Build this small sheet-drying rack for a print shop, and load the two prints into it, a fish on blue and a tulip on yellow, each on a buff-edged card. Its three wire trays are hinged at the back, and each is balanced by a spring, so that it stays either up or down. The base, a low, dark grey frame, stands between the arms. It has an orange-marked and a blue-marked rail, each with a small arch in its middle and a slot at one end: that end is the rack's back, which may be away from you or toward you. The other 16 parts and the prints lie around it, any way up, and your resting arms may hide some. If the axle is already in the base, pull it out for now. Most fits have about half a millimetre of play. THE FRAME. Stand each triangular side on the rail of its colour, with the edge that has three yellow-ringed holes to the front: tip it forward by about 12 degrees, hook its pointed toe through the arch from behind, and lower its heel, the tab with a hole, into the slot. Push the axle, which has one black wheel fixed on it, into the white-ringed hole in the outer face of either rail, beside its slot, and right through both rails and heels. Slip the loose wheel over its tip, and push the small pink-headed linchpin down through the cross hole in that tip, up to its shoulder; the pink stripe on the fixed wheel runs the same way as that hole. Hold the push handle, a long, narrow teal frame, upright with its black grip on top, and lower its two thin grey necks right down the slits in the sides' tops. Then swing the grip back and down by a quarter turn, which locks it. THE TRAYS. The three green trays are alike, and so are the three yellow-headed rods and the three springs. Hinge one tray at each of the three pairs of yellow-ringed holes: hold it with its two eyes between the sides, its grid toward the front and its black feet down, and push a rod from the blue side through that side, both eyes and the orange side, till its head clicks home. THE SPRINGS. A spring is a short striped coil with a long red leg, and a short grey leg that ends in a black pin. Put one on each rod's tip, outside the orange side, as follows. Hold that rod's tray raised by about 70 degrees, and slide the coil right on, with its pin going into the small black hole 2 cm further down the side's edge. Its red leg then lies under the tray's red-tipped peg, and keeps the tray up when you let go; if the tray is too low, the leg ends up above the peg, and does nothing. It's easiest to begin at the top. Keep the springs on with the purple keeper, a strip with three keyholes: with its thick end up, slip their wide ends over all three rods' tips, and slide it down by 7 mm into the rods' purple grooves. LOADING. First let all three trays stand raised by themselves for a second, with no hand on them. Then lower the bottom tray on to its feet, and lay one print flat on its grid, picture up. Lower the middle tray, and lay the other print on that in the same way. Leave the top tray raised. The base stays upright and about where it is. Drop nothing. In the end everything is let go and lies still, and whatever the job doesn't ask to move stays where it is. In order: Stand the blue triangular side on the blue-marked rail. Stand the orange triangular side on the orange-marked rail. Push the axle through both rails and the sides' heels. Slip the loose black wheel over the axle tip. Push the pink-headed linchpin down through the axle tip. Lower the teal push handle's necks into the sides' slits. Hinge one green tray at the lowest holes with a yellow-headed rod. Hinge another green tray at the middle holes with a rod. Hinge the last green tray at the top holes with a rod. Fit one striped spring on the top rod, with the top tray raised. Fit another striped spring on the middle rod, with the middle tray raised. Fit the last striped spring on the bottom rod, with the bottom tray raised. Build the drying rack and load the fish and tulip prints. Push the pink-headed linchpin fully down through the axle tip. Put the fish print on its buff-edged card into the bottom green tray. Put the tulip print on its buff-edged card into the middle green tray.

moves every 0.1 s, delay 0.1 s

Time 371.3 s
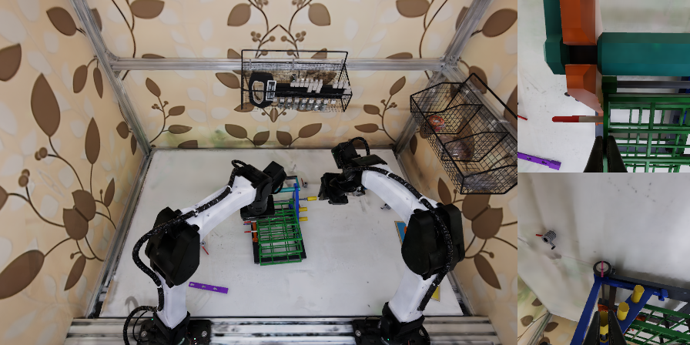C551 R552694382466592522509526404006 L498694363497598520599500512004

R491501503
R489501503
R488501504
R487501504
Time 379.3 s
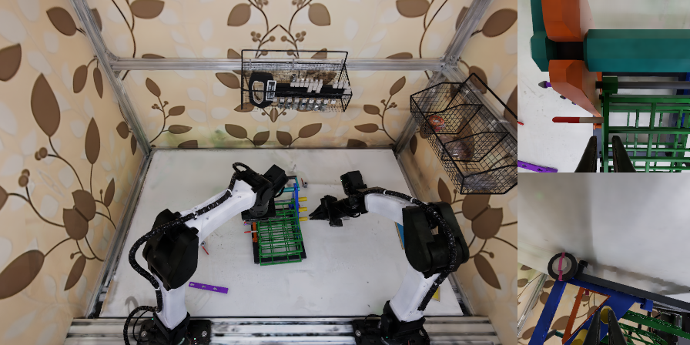C551 R545710372429569512510527404006 L499694363497597525599500511013

R495501499
R497500500
R497500501
R497500501
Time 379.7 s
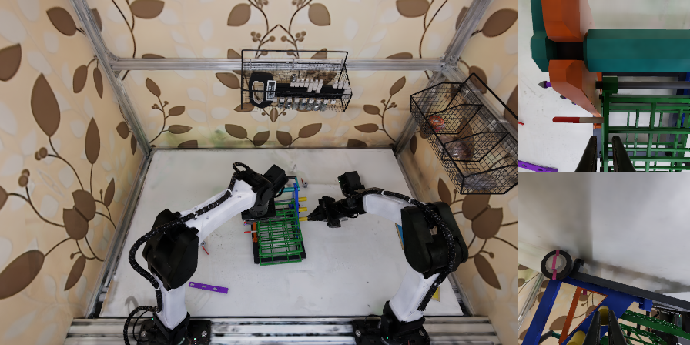C551 R543710371429569511510526404006 L499694363497597525599500511013

R496499501
R496499500
R495498500
R495498500
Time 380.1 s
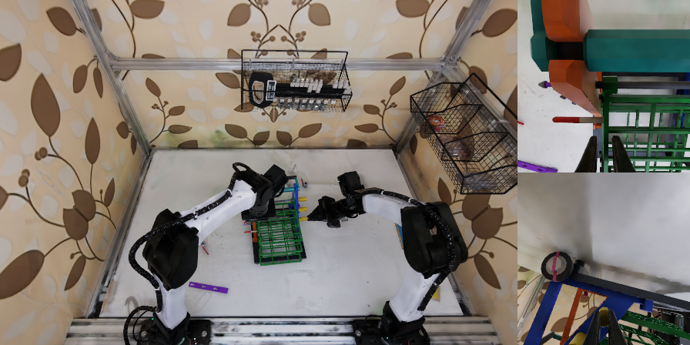C551 R543711371429570512509525404006 L499694363497597525599500511013

R495498500
R495497500
R495497500
R495497500
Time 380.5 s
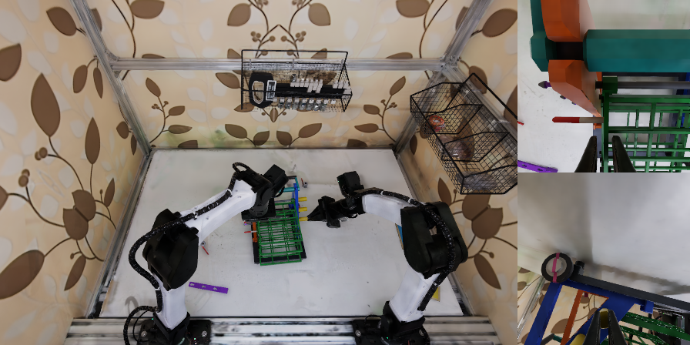C551 R543711371430570512509525404006 L499694363497597525599500511013

R495496499
R500500500500500500500
hold
hold
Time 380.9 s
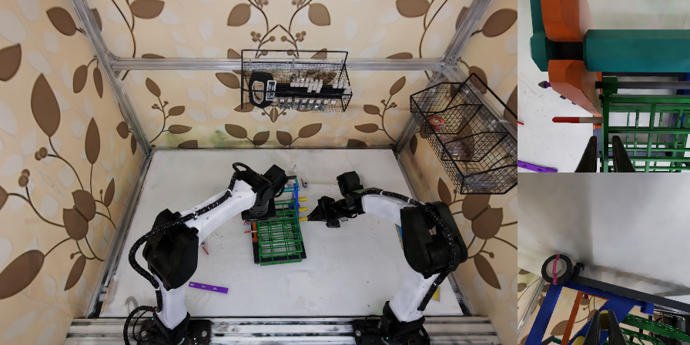C551 R543711371431571512509525404006 L499694363497597525599500511013

hold
R501499500
R502498500
R501498499
R500497499
R499497499
R499496499
R499496499
R499496499
R499497499
R499496499
R499497499
R499497499
R499497499
R499497499
R500496499
R502495499
R503494500
R502493501
R501493502
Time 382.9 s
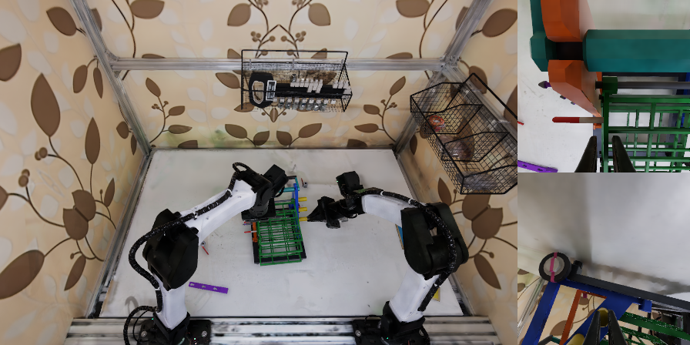C551 R543710370431571511509524403006 L499694363497597525599500511013

R500494503
R500494504
R500494504
R500494504
R500494504
R500495504
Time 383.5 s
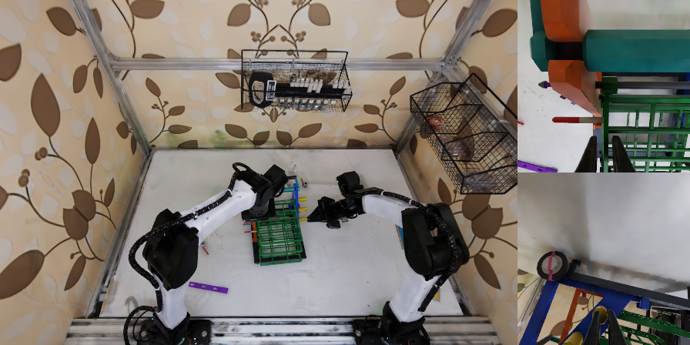C551 R543710370431571511509523403006 L499694363497597525599500511013

R500495505
R500495505
R500496505
R500497504
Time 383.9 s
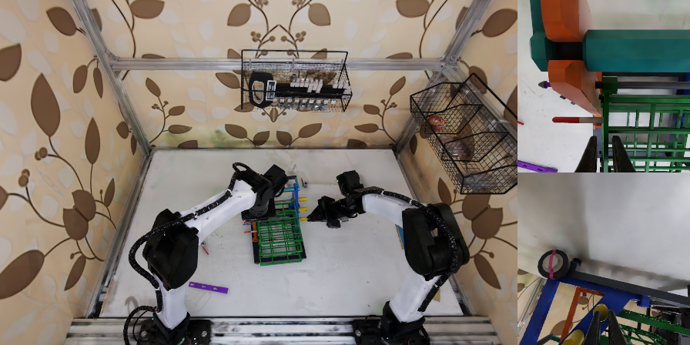C551 R543709370431571511509523403006 L499694363497597525599500511013

R500498503
R500498503
R500499503
R503502502
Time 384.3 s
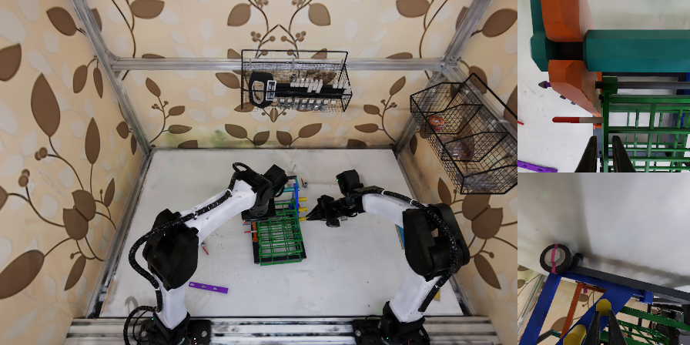C551 R542708371429569511510525404006 L499694363497597525599500511013

R504505501
R504505500
R504505500
R504505500
R504505500
R503505499
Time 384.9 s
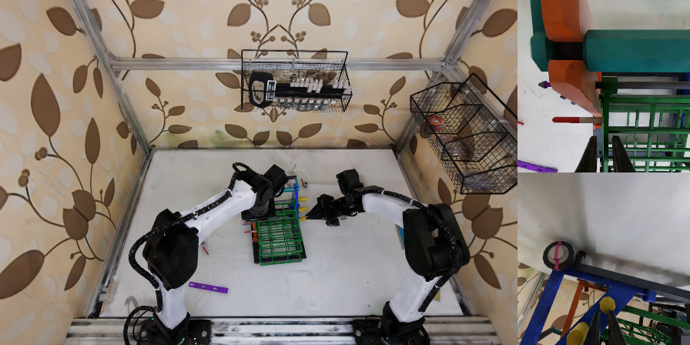C551 R542708371429570512510526404006 L499694363497597525599500511013

R502504499
R502504499
R501504498
R501503498
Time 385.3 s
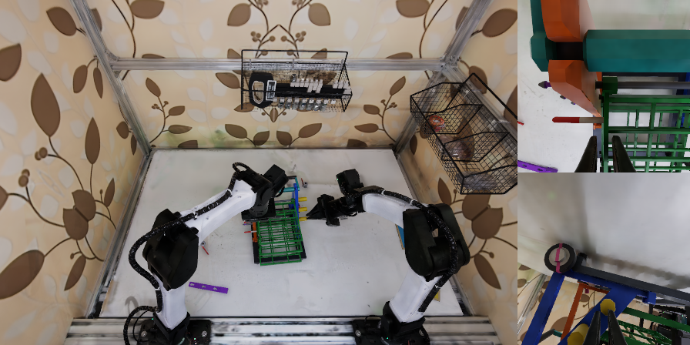C551 R542708371430570512509526404006 L499694363497597525599500511013

R500503498
R500503498
R511504495499498499500 L497492496500500502500
R522504493500496498500 L494483492499500503500
R529499495507492493500 L484471496506500503500
R530492498514487489500 L476464500512500502500
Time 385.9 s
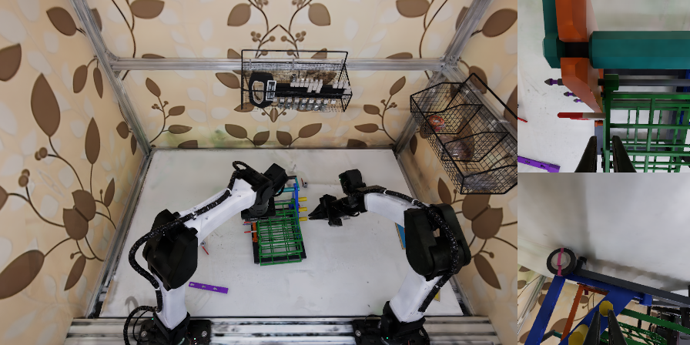C551 R547709371432572512511527404006 L498691362496597525599501511013

R515485497526480484500 L455466501520499502500
R503478499535475480500 L439473501526497502500
R496475496540471477515 L432499498526495503500
R491478493541469475515 L437516500526494503500
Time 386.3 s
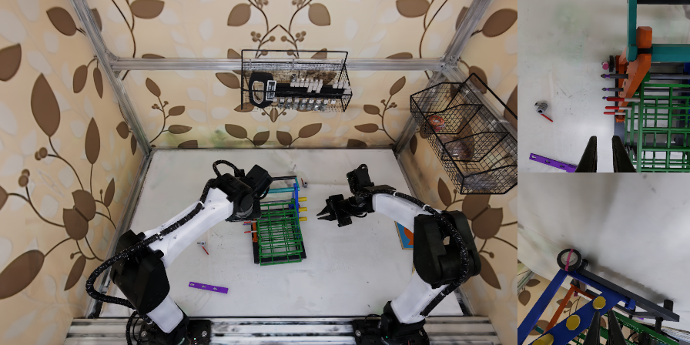C551 R550704370440578520534547419012 L481683358494590543599499514013

R493480493540469474509 L448537496522495504519
R495479494541470474500 L453547494518495504520
R497476496541471474500 L459546491515496504511
R498473497542471473500 L463541489513496504500
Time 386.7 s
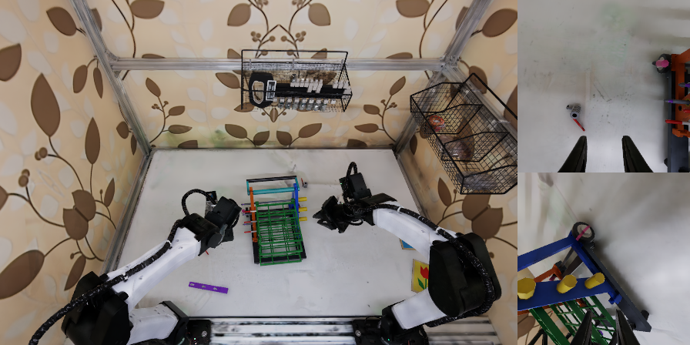C551 R547699364450581532567559455021 L462700349486584553598504520032

R498470498542472473500 L472532490510497503500
R499469498543473472500 L476527490507498503500
R500467497543474471500 L486516495504499502500
R501465497543476471500 L492509498502499502500
